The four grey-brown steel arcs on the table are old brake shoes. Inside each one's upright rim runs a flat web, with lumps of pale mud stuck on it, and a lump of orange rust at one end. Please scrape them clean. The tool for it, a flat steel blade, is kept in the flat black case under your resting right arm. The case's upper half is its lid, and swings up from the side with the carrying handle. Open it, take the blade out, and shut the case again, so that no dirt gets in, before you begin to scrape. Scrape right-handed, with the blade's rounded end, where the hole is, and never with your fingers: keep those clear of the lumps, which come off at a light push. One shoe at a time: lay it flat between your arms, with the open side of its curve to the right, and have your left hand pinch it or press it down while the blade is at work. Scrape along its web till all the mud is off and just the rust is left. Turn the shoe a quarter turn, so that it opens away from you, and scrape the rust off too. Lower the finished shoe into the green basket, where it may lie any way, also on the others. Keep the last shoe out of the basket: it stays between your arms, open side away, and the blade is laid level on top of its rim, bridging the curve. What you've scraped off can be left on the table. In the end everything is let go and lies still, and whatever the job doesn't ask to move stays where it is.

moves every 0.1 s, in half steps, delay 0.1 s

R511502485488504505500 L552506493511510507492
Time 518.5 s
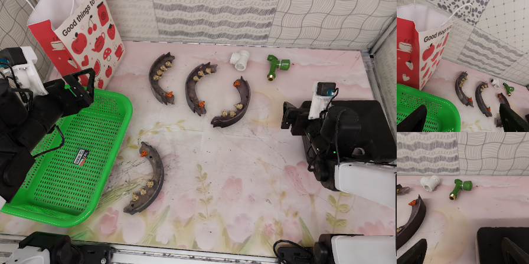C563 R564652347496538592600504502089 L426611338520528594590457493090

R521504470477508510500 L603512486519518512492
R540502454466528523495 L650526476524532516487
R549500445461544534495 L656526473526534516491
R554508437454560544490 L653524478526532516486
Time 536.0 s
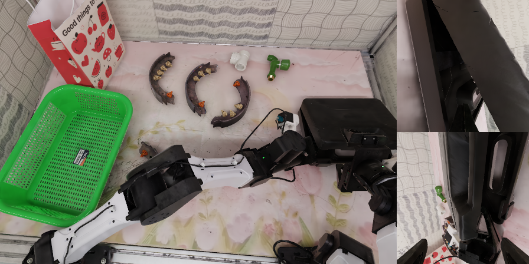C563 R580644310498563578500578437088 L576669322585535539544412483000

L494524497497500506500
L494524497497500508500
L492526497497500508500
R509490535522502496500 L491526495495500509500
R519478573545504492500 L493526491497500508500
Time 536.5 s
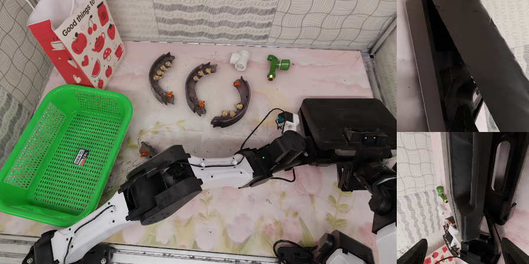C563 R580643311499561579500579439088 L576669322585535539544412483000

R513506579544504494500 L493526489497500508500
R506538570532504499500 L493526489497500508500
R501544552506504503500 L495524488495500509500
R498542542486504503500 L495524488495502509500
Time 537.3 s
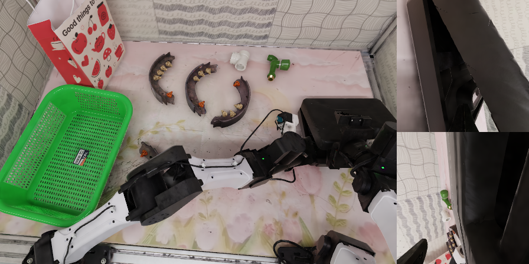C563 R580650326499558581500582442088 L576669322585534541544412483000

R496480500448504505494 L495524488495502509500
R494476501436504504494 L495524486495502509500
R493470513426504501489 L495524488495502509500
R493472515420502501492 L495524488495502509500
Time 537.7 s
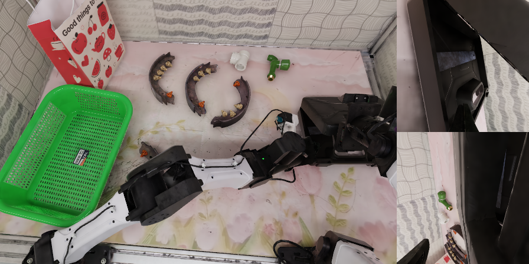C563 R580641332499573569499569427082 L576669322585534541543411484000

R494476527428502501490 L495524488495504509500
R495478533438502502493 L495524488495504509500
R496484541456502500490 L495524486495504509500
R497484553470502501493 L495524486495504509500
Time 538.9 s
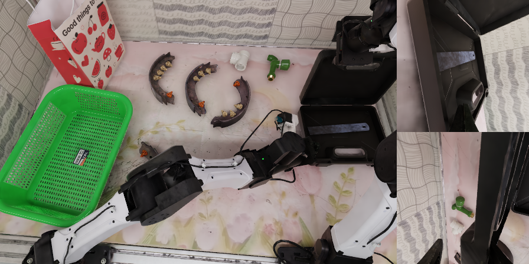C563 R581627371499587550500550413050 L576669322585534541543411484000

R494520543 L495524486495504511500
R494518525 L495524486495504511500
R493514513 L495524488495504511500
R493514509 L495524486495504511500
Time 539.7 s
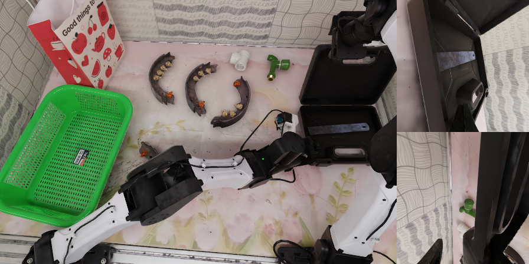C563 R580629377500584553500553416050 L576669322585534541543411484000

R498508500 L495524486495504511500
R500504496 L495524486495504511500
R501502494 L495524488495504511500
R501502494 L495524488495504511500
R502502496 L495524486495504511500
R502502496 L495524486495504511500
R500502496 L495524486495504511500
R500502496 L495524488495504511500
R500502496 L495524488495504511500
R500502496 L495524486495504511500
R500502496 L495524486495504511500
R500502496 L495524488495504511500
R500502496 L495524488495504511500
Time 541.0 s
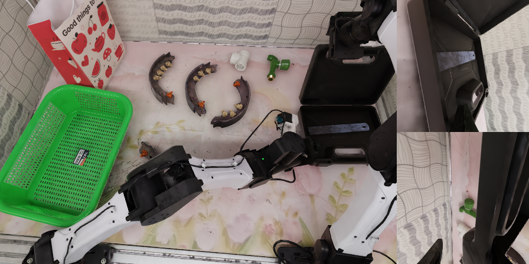C563 R580630378499585553500553415050 L576669322585534541543411484000

L495524488495504511500
L495524488495504511500
L495524486495504511500
R501468486524490494500 L489500491495504513500
R502436474547480488500 L486474495493504515500
R509440427541452466500 L475446494495504511500
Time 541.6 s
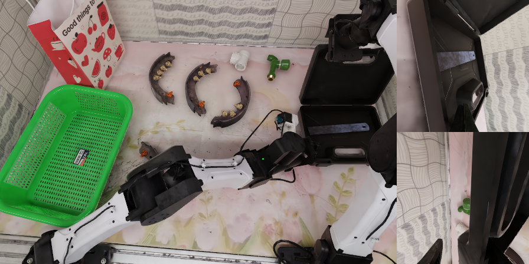C563 R579632376498585553501553415050 L576669322584535541544412484000

R521430406535426447500 L469416495498504504500
R530458395520404430500 L453398486
R528496393507388419500 L446378479505504487500
R520528414498376414500 L431372472506504483500
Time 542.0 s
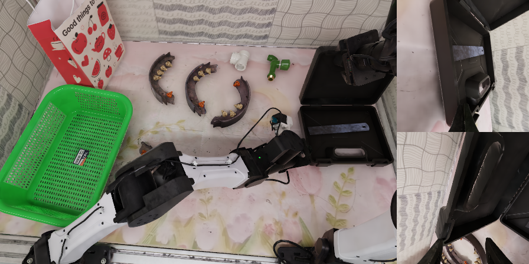C563 R583625359497578562539558429050 L568670319580546538554417488000

R511544425494366412500 L430348476510504475500
R508548435492362412500 L459332490513504467500
R508548437492360412500 L490324505516504460500
R510544437492360412500 L520336518518504458500
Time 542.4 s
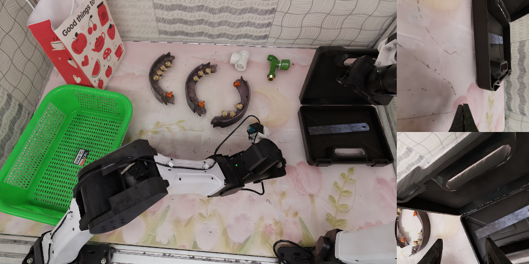C563 R586633347493584554590529466050 L551670312575556536562422492000

R512540439492360414500 L526360518517504462500
R514540438490362415500 L530370517515504464500
R516544438488364415500 L532370517515504464500
R511548449485362423500 L532368517515504464500
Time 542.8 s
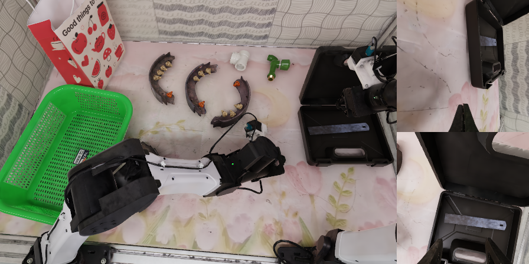C563 R588641339494589544595492530050 L550668312575554536561421491000

R508552459482360431500 L532368517515504464500
R504554484475358442500 L532374515515504466500
R500568496467360449500 L527392514513502471500
R497570508464378459500 L523424510510502477500
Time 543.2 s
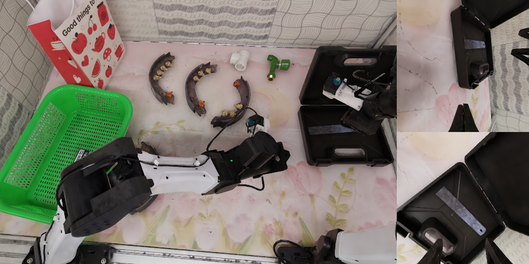C563 R590649334498594533551472582050 L552659313580547537555417488000

R494558517469396467500 L515462507507500487500
R491550515476434480500 L506492501
R489552509479466492500 L500508500
R492538499484486498500 L500510500
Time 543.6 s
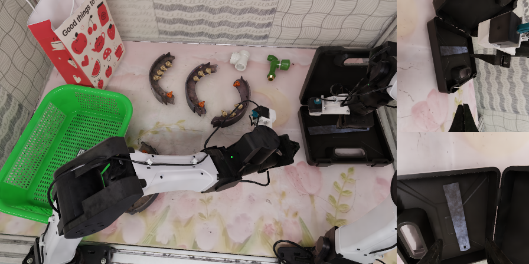C563 R589658338500598520506480598050 L554650314584539538547413485000

R496520496490494499500 L498510500
R498504496496496498500 L500510500
R496498496 L500510498
R496498496 L500510498
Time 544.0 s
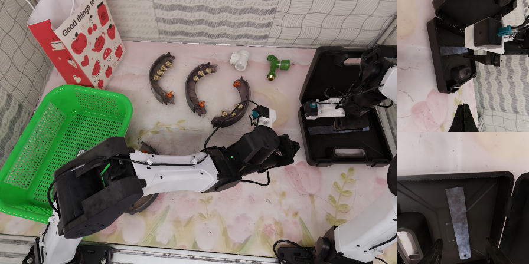C563 R589663339500599515502485599050 L554650314584538538547413484000

R496498496 L500510500
R496498496 L500510500
R497500494 L500508500
R497500494 L500508500
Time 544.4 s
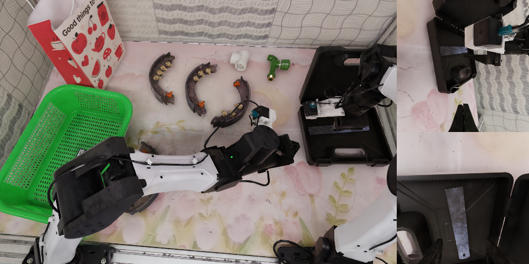C563 R588663339500599515500485599050 L554650314584538538547413484000

R498500496 L498508500
L498508500
L498510500
L498508500
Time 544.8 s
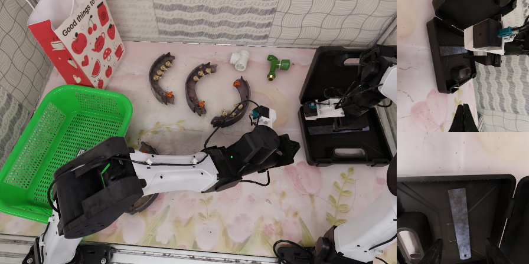C563 R588663338500599513500487599050 L554650314584538538547413484000

L498508500
L498508500
L498508500
L500508500
L500508500
L500508500
L500506500
hold
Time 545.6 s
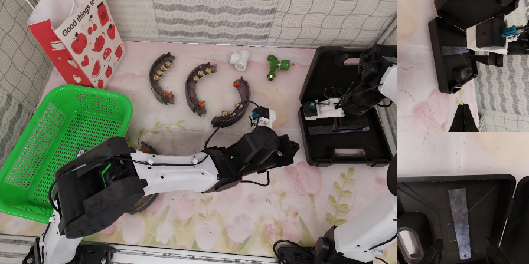C563 R588663338500599513500487599050 L554651314584539539548413485000

hold
hold
R502526496486492499500
R505550491470482497500
R504562496472484497500
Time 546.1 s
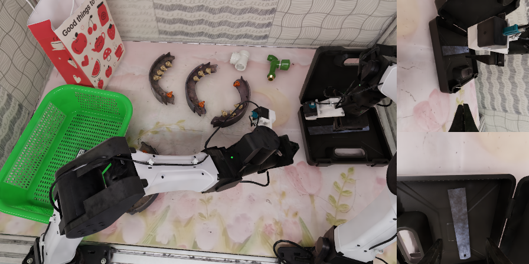C563 R588663339500599512498488599050 L554651314583539538548413485000

R499562494478488498500
R499546490488494499500
R500536498
R499538494
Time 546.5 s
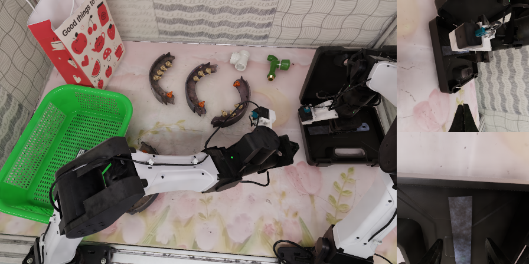C563 R588671339501600501493499600050 L554651314583539538548413485000

R499542490496498500500
R497536486
R499528488
R499520490
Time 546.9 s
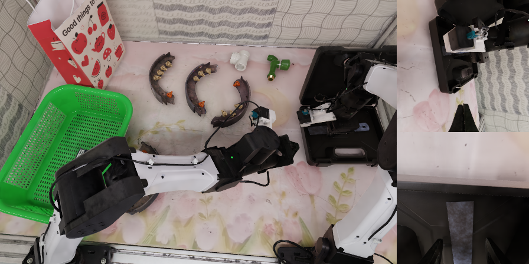C563 R588674339501600501493499600050 L554651314584539538548413485000

R499518490
R499518488
R497518488
R499516488
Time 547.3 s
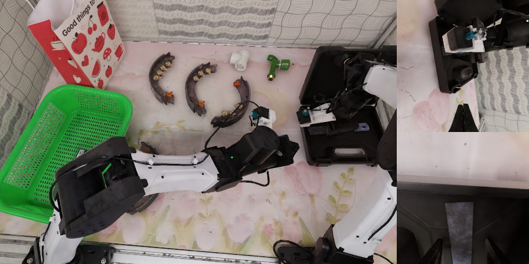C563 R588675339501600501493499600050 L554651314584539538548413485000

R499512494
R500506496
R500506496
R500504496
R500502496
R500502496
hold
R500502496498500500460
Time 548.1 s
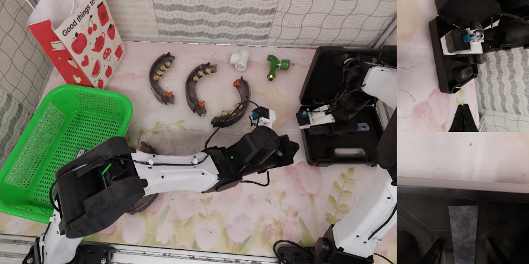C563 R588676338501600500493500600050 L554651314584539538548413485000

R500502496498500500460
R498496500500500502469
R500496498498500502475
R497496494498500502475
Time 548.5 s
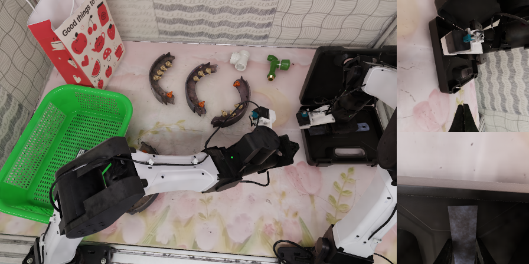C563 R588676338501600500492500600026 L554651314584539538548413485000

R497496492496500502475
R497480486494500503490
R496464482492500503490
R498444478494502503490
R502426480
R518422474504510500490
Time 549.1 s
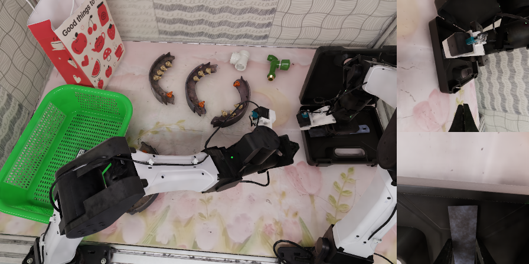C563 R588675336500600496492504600026 L554651314584539538548413485000

R529418469510514499490
R538434456510514497490
R539456446508510499490
R524474456504506500490
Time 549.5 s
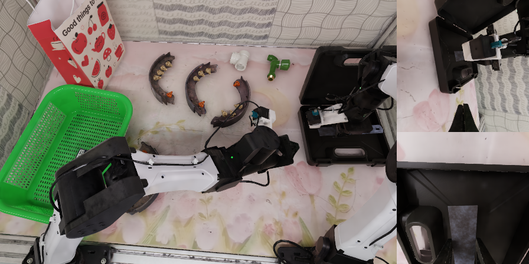C563 R592667331501600499497501600026 L554651314584539538548413485000

R521482464
R518484474506502499490
R520484476508502499490
R519480486510502497490
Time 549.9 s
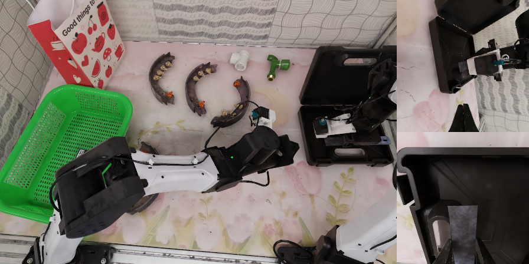C563 R594668324500600496499504600026 L554651314584539538548413485000

R514484497510502497490
R508488503510502497490
R507492505508502497490
R506494503508502499490
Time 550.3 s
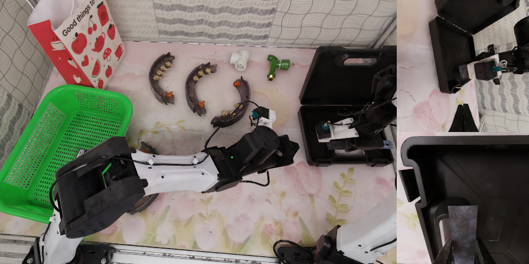C563 R596669322500600497499503600026 L554651314583539538548413485000

R507496505506502499490
R506500503506502499490
R506498503506504499490
R506498503506504499490
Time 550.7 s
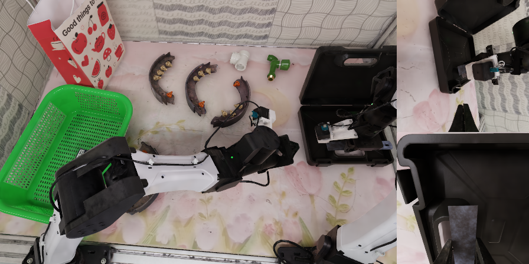C563 R596669322500600497499503600026 L554651314583539538548413485000

R504496504
R506494503
R506496503
R506496503
R504496504
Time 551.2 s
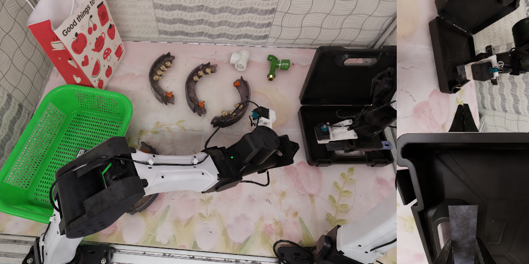C563 R596670322500600498499502600026 L554651314583539538548413485000

R504496504
R504496504
R504496502
R502496502
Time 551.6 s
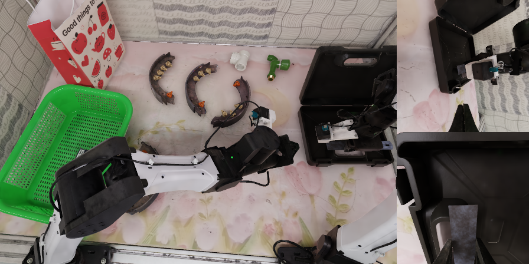C563 R596670322499600499500501600026 L554651314583539538548413485000

R502496500
R500496500
R500496500
R500498502500498498514
R500502502500498498508
R500506502500498500507
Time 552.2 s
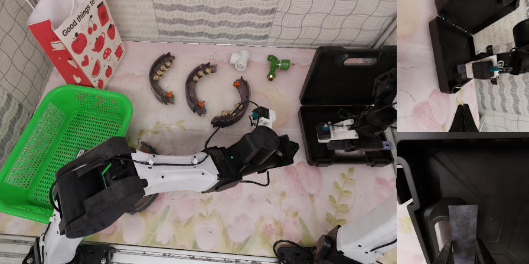C563 R597670323500600500501500600031 L554651314583539538548413485000

R496510500
R494510497
R493510493
R493508493
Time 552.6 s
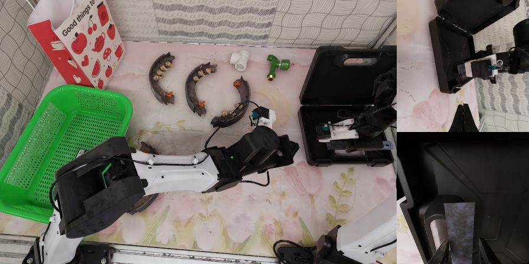C563 R597670323501600501501499600034 L554651314583539538548413485000

R493506495
R493504495496498502466
R493504495496498502466
R493504495496498502475
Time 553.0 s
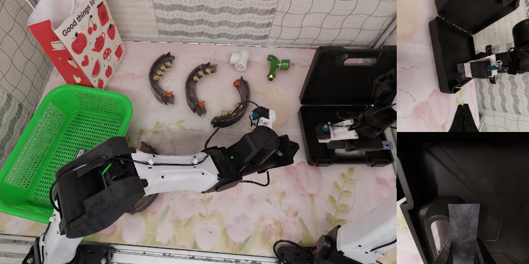C563 R597670323501600501501499600026 L554651314583539538548413485000

R493504495496498502475
R493504495496498502475
R493504495
R495504494
R495504490494500503490
R493502487492500505490
R490482481490500505490
R488460477489500507490
R489434485493500507490
R494414503502500504490
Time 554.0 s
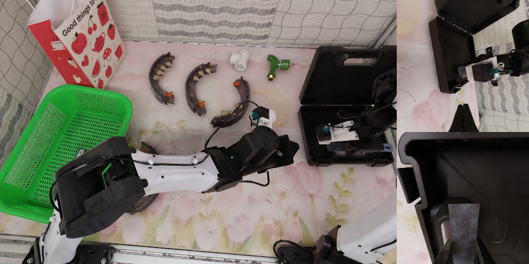C563 R596670321500600497500503600026 L554651314583539538548413485000

R495398531526500500490
R491388549546500500490
R484380562568500500490
R481372572584500500490
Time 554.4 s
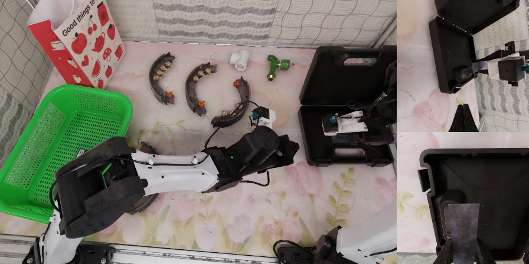C563 R595656323498600506500494600026 L554651314583539538548413485000

R479374572588502498490
R479376572584504500490
R480374584574506499490 L514512505498502502500
R481368596566506500490 L529522511
